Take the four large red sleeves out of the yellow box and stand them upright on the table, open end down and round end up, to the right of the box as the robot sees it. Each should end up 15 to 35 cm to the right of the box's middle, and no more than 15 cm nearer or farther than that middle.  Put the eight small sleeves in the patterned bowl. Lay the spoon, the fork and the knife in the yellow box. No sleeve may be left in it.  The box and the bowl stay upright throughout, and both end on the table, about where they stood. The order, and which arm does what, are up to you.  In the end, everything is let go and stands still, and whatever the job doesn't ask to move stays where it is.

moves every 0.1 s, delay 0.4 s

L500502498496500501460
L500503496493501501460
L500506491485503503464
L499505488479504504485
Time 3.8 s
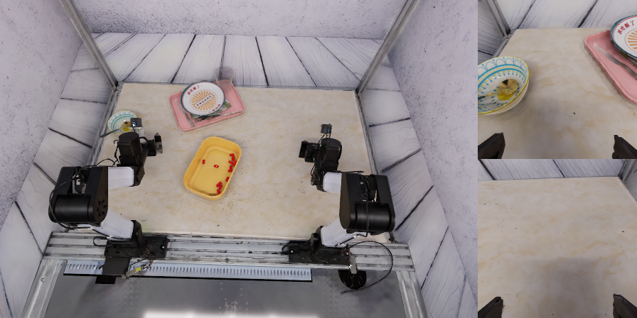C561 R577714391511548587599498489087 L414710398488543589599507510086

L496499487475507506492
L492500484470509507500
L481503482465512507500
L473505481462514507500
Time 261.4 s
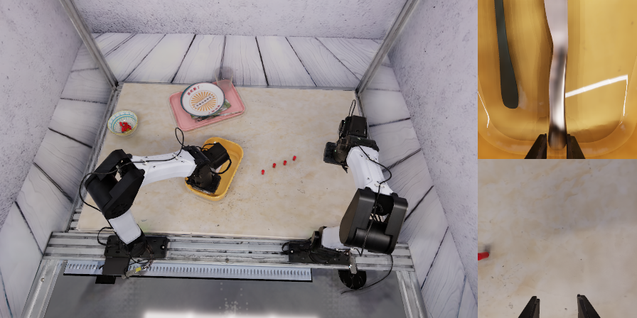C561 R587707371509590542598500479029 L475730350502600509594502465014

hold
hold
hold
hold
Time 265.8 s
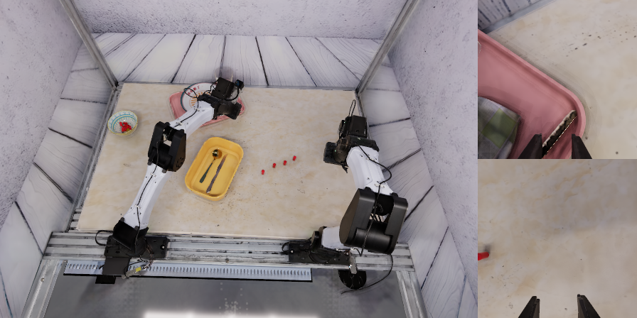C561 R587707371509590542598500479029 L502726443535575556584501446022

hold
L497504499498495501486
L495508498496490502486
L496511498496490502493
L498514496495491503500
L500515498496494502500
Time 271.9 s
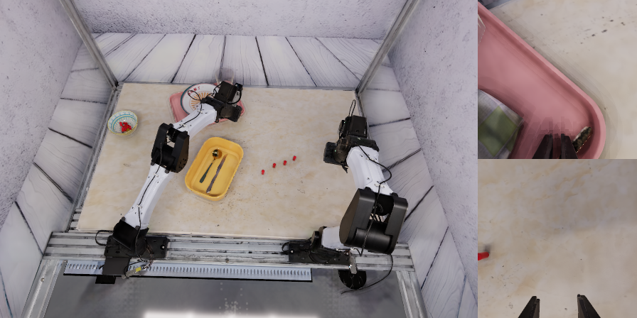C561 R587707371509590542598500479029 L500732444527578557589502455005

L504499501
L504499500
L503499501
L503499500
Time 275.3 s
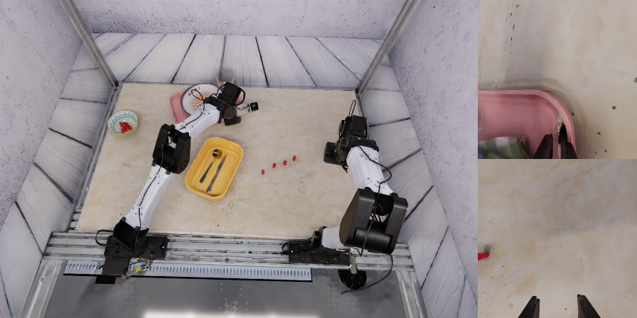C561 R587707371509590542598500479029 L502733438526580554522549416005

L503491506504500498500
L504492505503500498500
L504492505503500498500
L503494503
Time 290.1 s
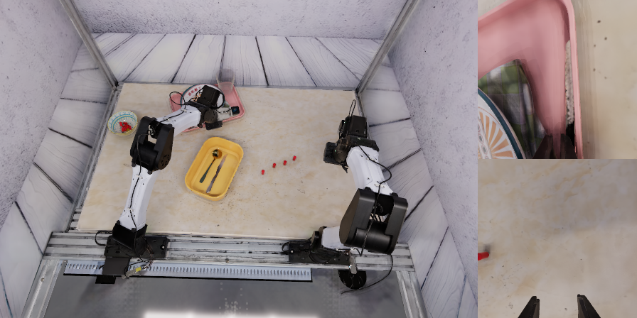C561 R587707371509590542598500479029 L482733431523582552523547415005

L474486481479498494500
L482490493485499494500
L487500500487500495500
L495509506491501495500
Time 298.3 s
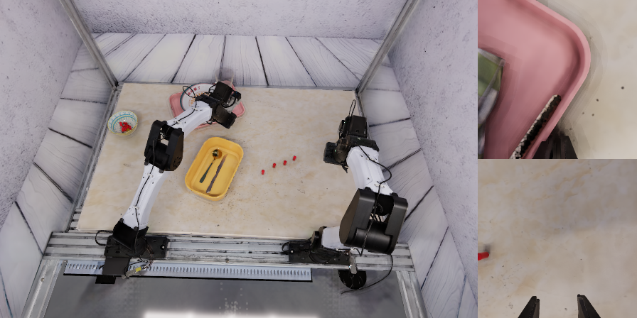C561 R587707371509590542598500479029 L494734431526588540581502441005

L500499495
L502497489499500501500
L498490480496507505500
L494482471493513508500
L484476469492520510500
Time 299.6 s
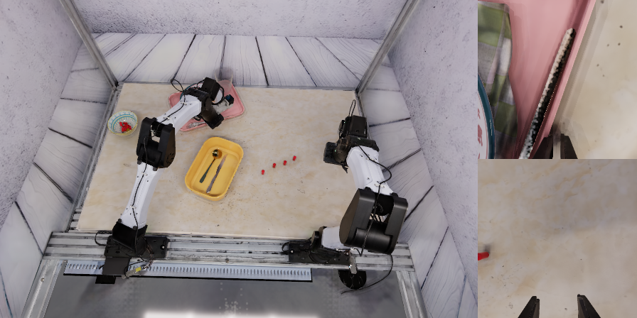C561 R587707371509590542598500479029 L480733426521594528563509422005

L476480491497516501500
L482488492497513500500
L489497489494511500500
L501500486493509499500
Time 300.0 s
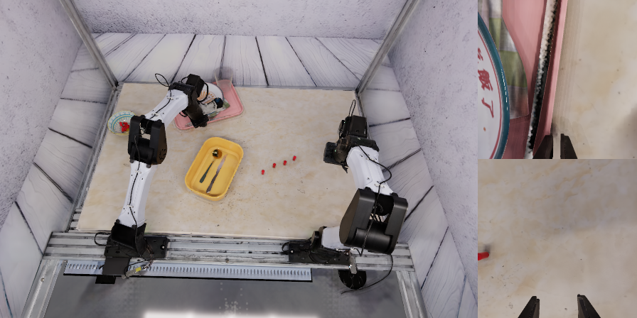C561 R587707371509590542598500479029 L466731424521596518546507411005

L509503483492507498500
L512505478491505498500
L513504479492504498500
L513503480492503497500
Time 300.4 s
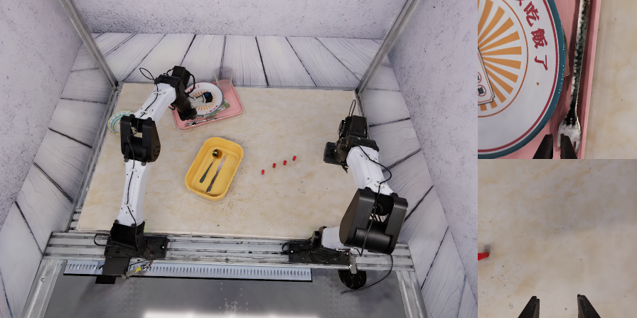C561 R587707371509590542598500479029 L457726429520596521539512409005

L514503481492503497500
L512503482493503497500
L510502486494502497500
L508501490496502498500
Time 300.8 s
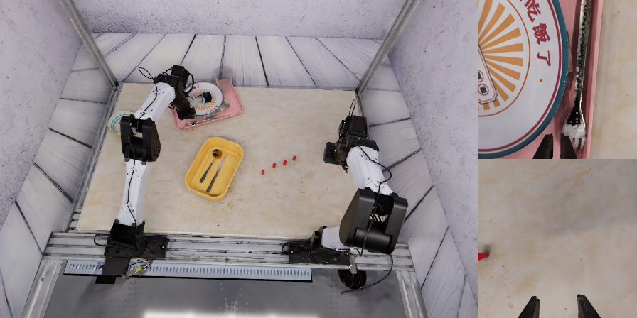C561 R587707371509590542598500479029 L455726429520596521536512408005

L505500494
L502500498
hold
L499499502
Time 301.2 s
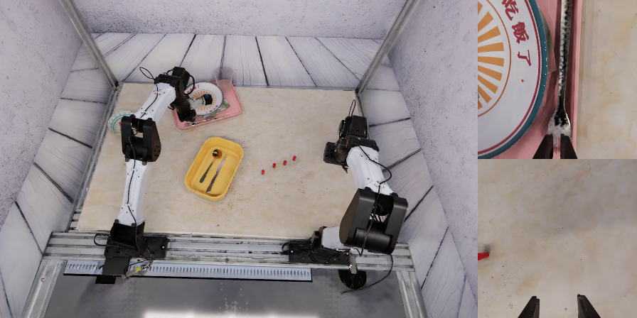C561 R587707371509590542598500479029 L457727425521596515535507407005

L499499502
L499499502
L499499502
L499499502
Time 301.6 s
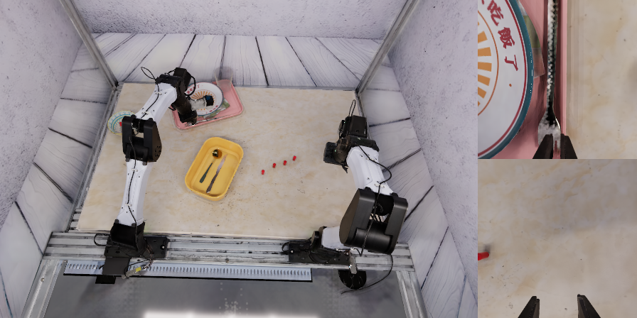C561 R587707371509590542598500479029 L458727424523597513534505406005

L500499502
L500499502
L500499502
hold
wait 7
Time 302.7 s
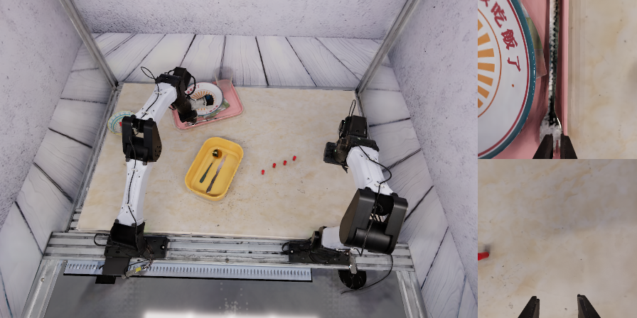C561 R587707371509590542598500479029 L458727424523596513534505406005

L498502502
L496505504
L496507505
L497508504
L497506502500500500500
L497505501
L497504501
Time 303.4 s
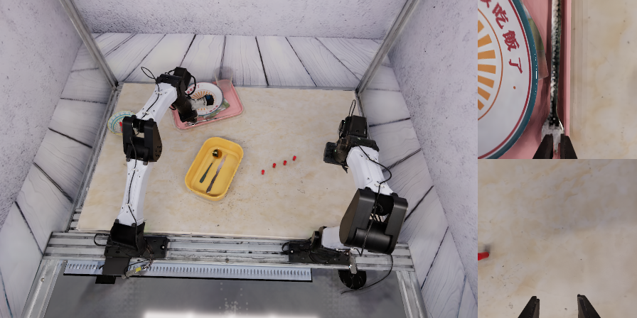C561 R587707371509590542598500479029 L458727425523596514534505406005

L497505501
L496507500
L496509498
L496508498
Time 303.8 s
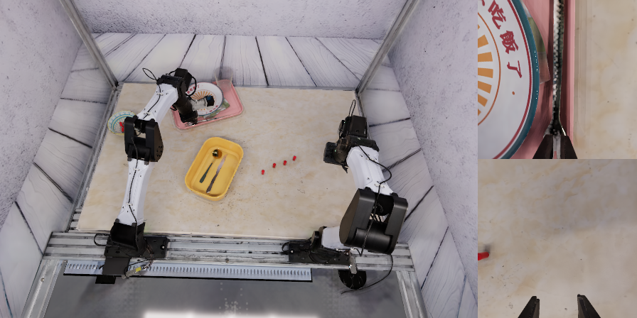C561 R587707371509590542598500479029 L458729426523596514533505406005

L496504499
L496503500
L496503499
L496502499
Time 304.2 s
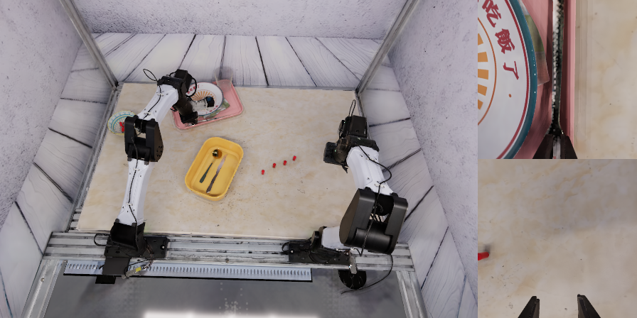C561 R587707371509590542598500479029 L458730426523596513533505406005

L496502499
L497502499
L496502499
L497502499
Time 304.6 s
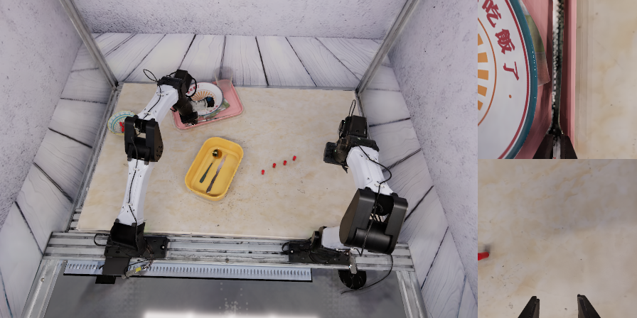C561 R587707371509590542598500479029 L458731426523596514533506406005

L497502499
L494502499
L492502500
L490502500
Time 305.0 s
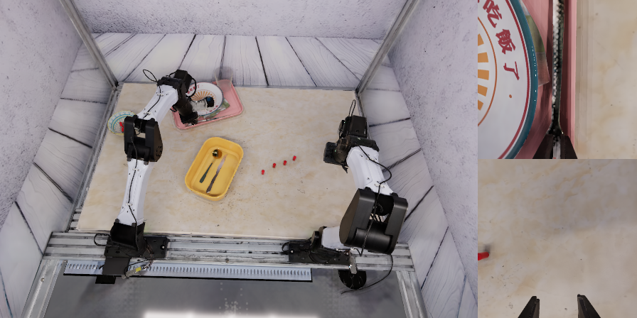C561 R587707371509590542598500479029 L458731426523596514533506406005

L487502501
L486502501
L486501501
L487501501498500502500
L490501501
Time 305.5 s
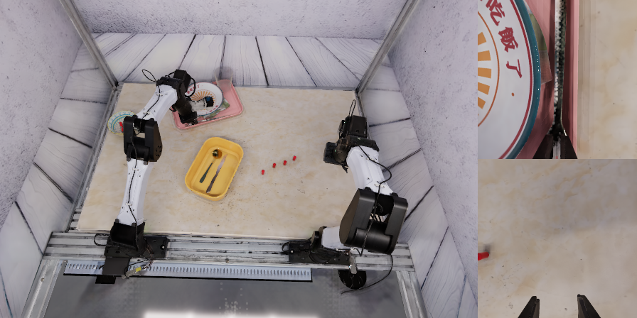C561 R587707371509590542598500479029 L457731426524596514533506406005

L491501501
L491500499
L493498499
L495495501
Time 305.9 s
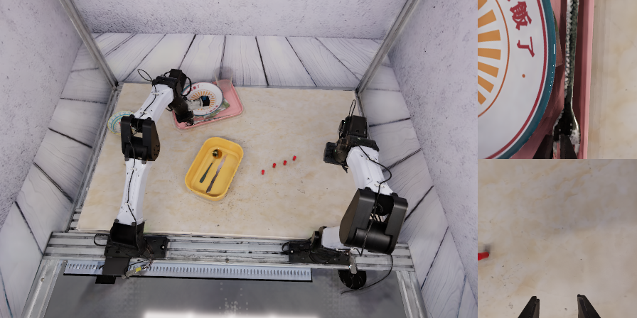C561 R587707371509590542598500479029 L454731428523596515534506406005

L497493501501502499500
L498492500502504499500
L495491497502505498500
L494484497503505497500
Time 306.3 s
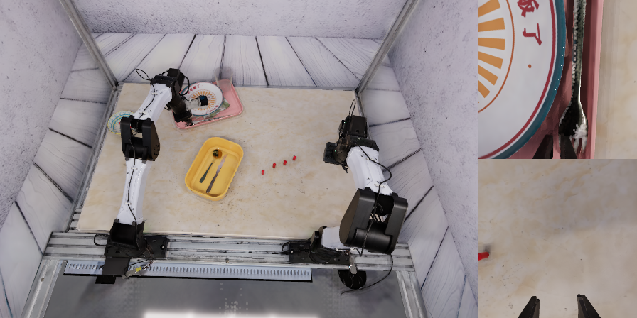C561 R587707371509590542598500479029 L452731428523596514533506406005

L495483497503504497500
L498483499503502498500
L501481501503502498500
L503481502503501498500
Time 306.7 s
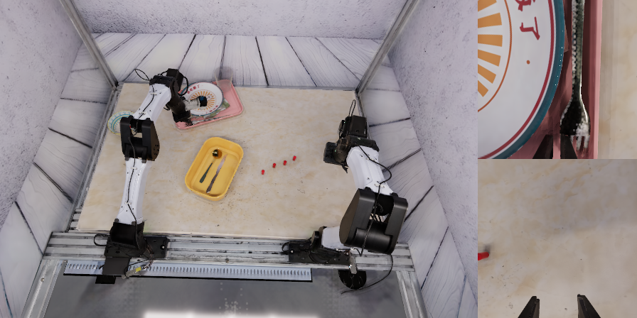C561 R587707371509590542598500479029 L451732428523596513531506405005

L504481502503501498500
L504481502503501498500
L503481502503500498500
L503482502503500498500
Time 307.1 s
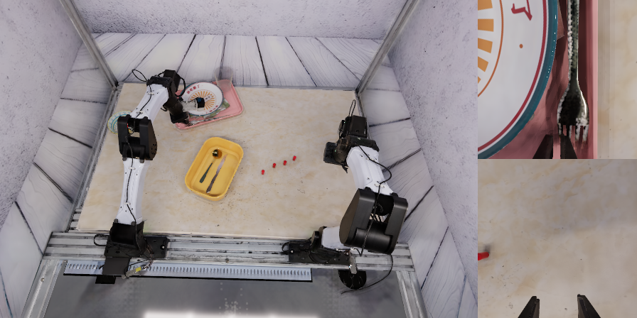C561 R587707371509590542598500479029 L449732427524596512529505404005

L502485502503500499500
L502491502
L501499500
L500504499
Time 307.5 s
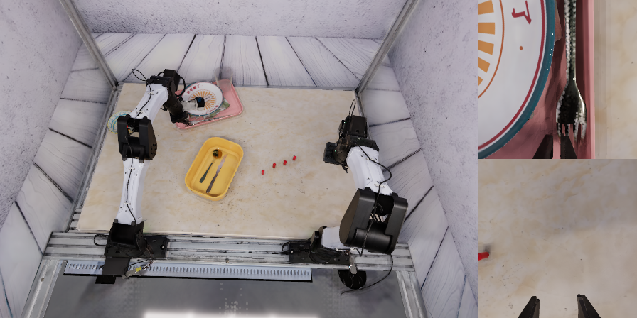C561 R587707371509590542598500479029 L449731427525596513528505404005

L500506498
L500506498
L500506498
L500505498
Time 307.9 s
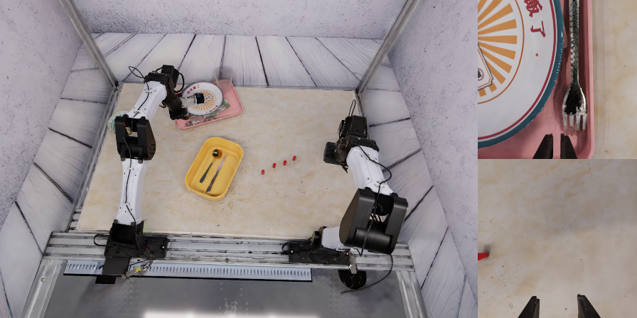C561 R587707371509590542598500479029 L449726428526595516528508404005

L500505499
L499505499
L499504500
L500504500
L500502501
L500502501
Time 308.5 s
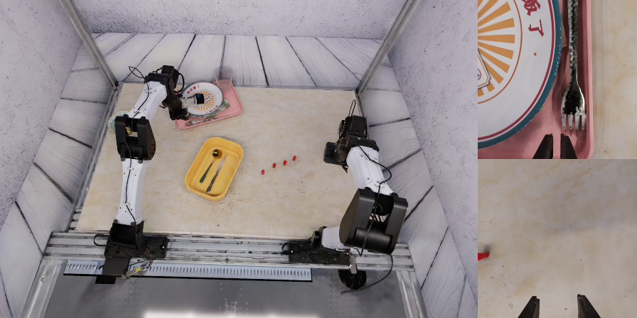C561 R587707371509590542598500479029 L449727428526595515528508404005

L499502501
L500502501
L500502501
L505502502501499500500
L510502503502497500500
L514503503502496500500
L517502503503495501500
L519497503504495501500
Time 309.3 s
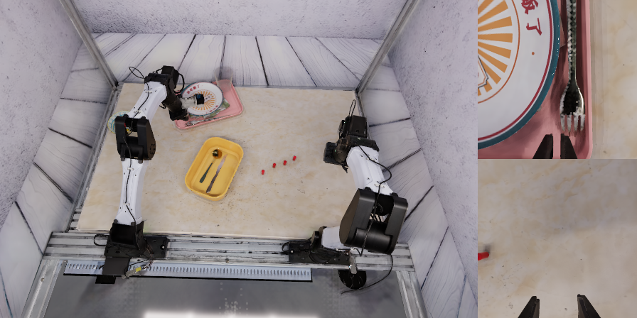C561 R587707371509590542598500479029 L449727427526595515528507404005

L517494503504496501500
L512491503504497501500
L508493502503498501500
L503495500503498501500
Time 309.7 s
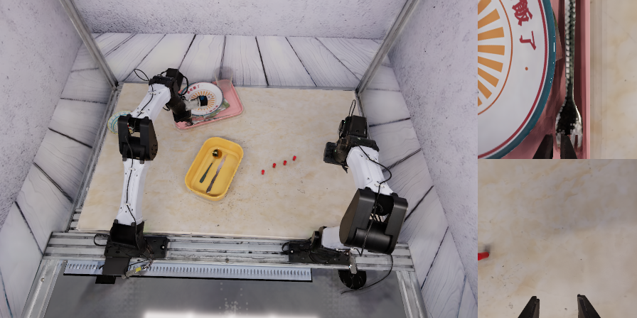C561 R587707371509590542598500479029 L453730427526595515530507405005

L500496500
L500498499
L500500499500499501500
hold
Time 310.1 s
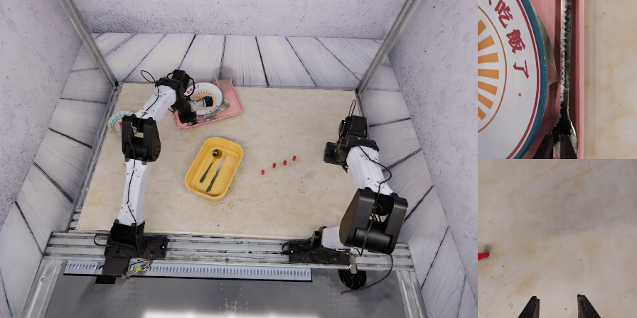C561 R587707371509590542598500479029 L458731428525595518532509406005

hold
hold
hold
hold
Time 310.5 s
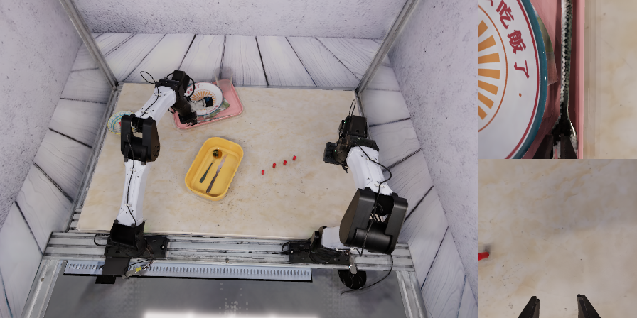C561 R587707371509590542598500479029 L458731427525595519532510406005

hold
hold
hold
hold
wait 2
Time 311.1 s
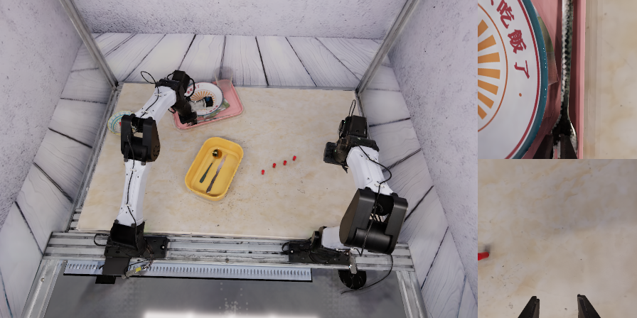C561 R587707371509590542598500479029 L458731428525595519533510406005

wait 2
L498500499
L496500499
L494500500
L492500501
L492501501
L492501501
L490501502
L489502503
L488502504
L488504506
L488505507
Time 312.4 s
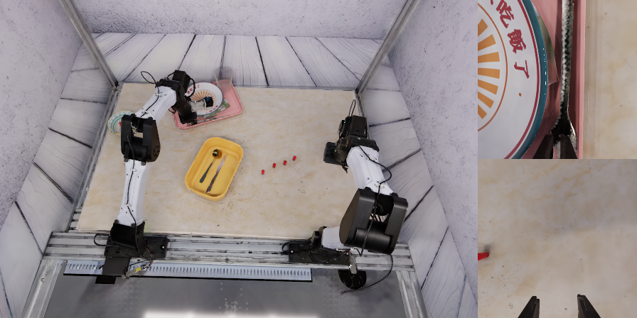C561 R587707371509590542598500479029 L458731427524595519533510406005

L489508507
L489510507
L490512508
L492512507
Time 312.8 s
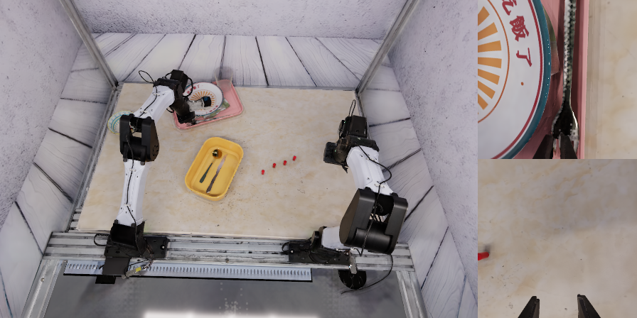C561 R587707371509590542598500479029 L455730427524595518533510406005

L494513506
L495514504
L496514504
L500500500500500500500
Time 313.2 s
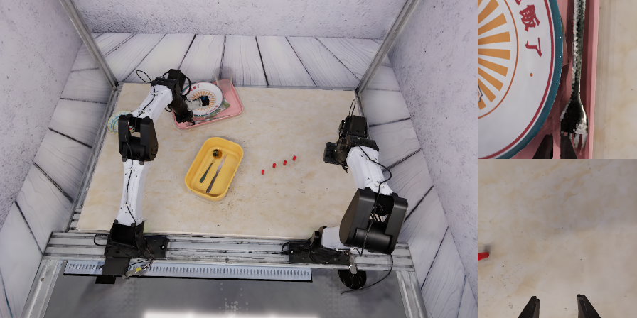C561 R587707371509590542598500479029 L453730428523595519533511406005

hold
hold
L498500502
L498500502
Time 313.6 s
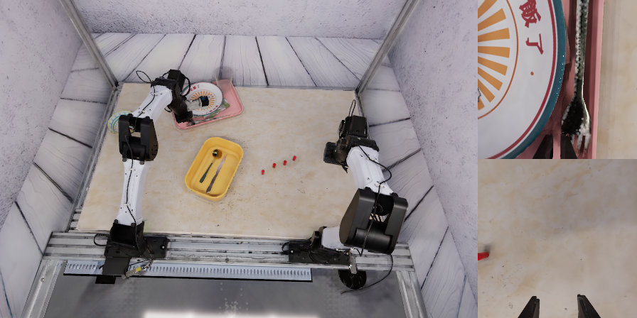C561 R587707371509590542598500479029 L453731429523595519533510406005

L499500502
L500500502
hold
hold
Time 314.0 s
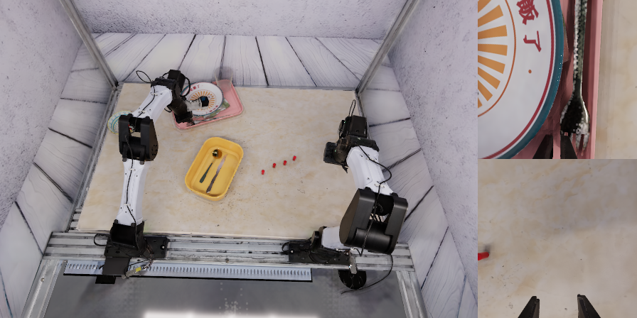C561 R587707371509590542598500479029 L453731428523596518533510406005

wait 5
L500496499501500499515
L500492497500500499515
L504490492500499498509
L509487488499497497500
L514486484498496497500
L518484485498496496500
L524485489499497497500
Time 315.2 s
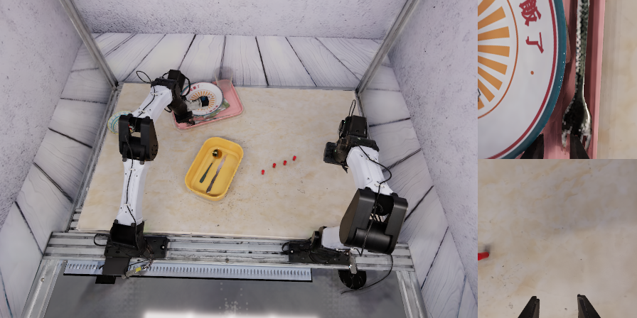C561 R587707371509590542598500479029 L453731429523595519533511406019

L527488492
L529491495
L528493498
L522494502501499499500
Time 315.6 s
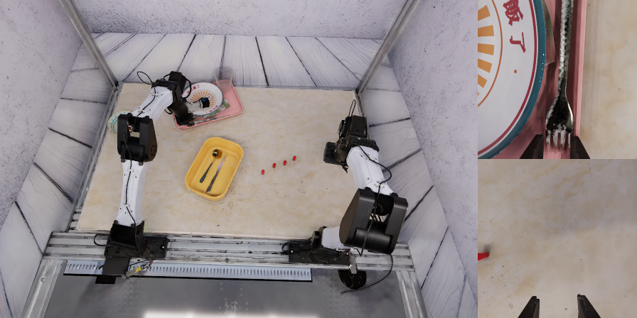C561 R587707371509590542598500479029 L455731425524596517536508407020

L516499503
L506509500
L499516497496499501500
L496517494496499501500
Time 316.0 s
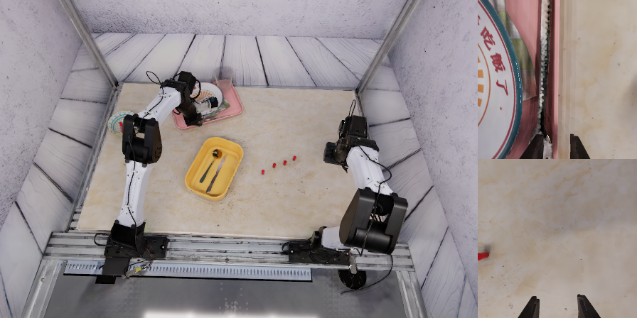C561 R587707371509590542598500479029 L464728424525595518536508407020

L496514495496499501500
L496513495496499501500
L497511496497499501500
L497511496497499501500
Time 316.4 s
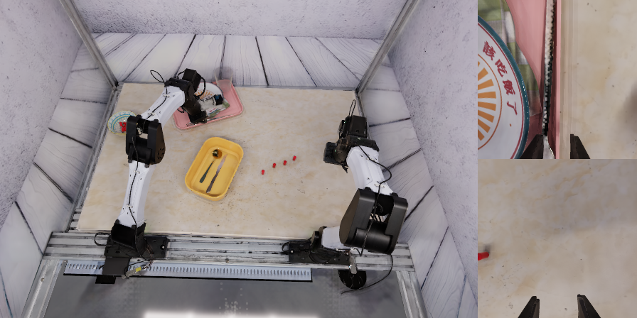C561 R587707371509590542598500479029 L468726425527594521536510407020

L497511496497499501500
L497511496497499501500
L497510496497500501500
L497508497
L498504498
L498500499
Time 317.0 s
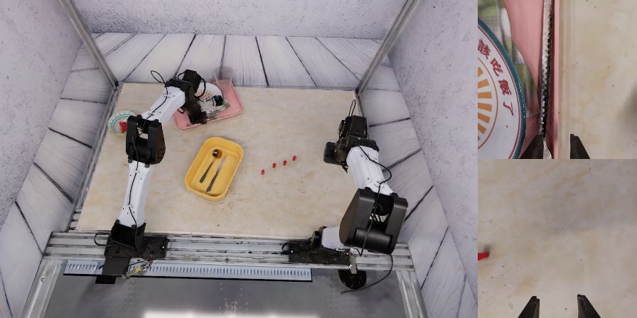C561 R587707371509590542598500479029 L468727425526594520536510407020

hold
hold
hold
hold
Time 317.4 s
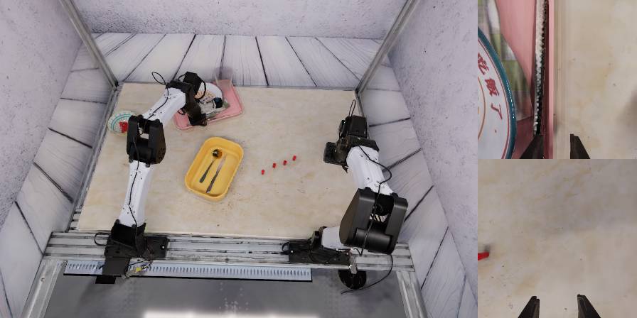C561 R587707371509590542598500479029 L468730424526595518536508407020

hold
hold
hold
hold
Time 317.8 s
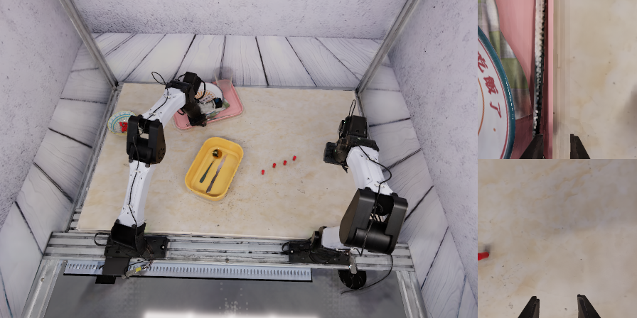C561 R587707371509590542598500479029 L467730424525595517536507407020

L500499500
hold
L500501500
L499502499
L500503500
L500502501
L500503501
L500505500
L500505499
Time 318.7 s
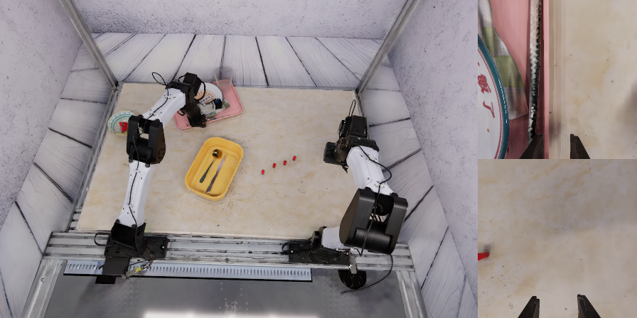C561 R587707371509590542598500479029 L467731423525595516536506407020

L499505499
L499505500
L500505499
L500505499
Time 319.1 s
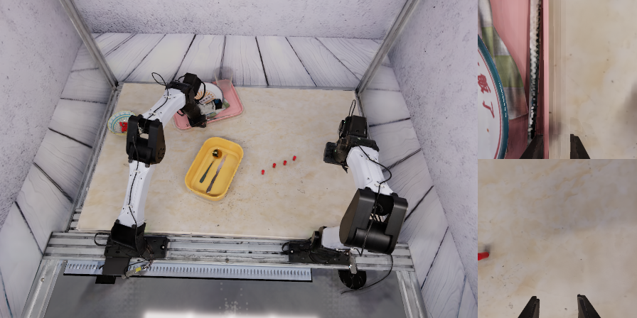C561 R587707371509590542598500479029 L467731423525595517536507407020

L499505499
L499505499
L499505499
L499502498
L499500498
L499499497
L499498497
L499499497
L498500497
L498502496
L498503496
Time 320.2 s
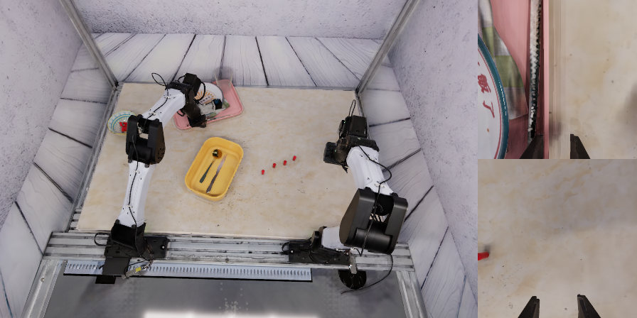C561 R587707371509590542598500479029 L467731423526595517536507407020

L498503496
L498503496
L498502496
L498503495
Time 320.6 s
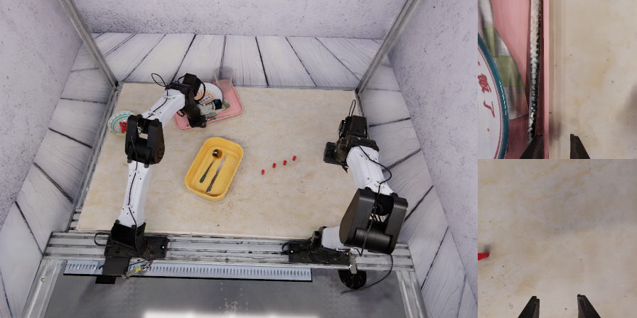C561 R587707371509590542598500479029 L467731423526595518536508407020

L498503496
L498503496
L498503496
L498503496
L499500495
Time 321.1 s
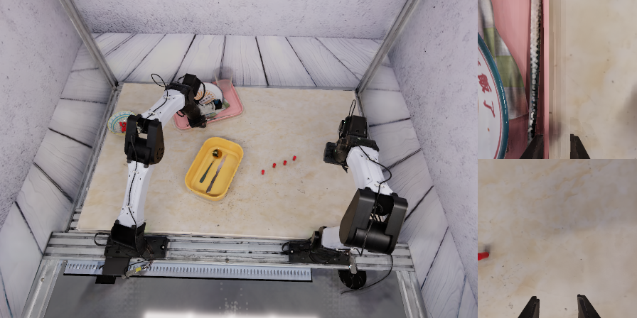C561 R587707371509590542598500479029 L467731423526595518536508407020

L499498495
L500495496
L500492497
L501492497
L502492498
L503493500
L504494502
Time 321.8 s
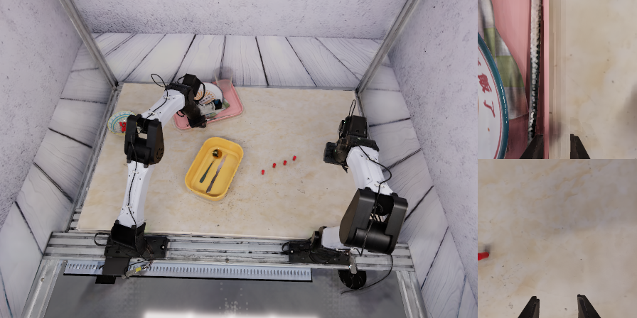C561 R587707371509590542598500479029 L467731423526595519536508407020

L504497502
L504498502
L504499502
L504501502
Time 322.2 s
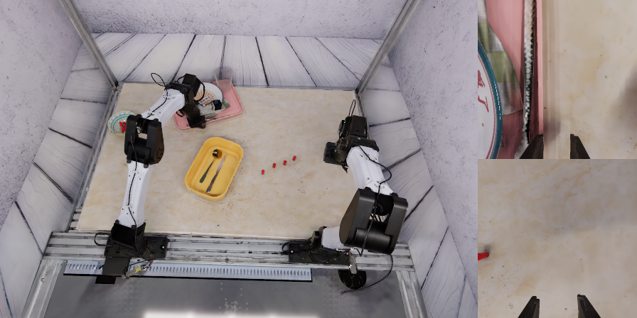C561 R587707371509590542598500479029 L467730422525595516536506407020

L504502502
L504503501
L504502502
L504502501
L503502501
L503502500
L503502500
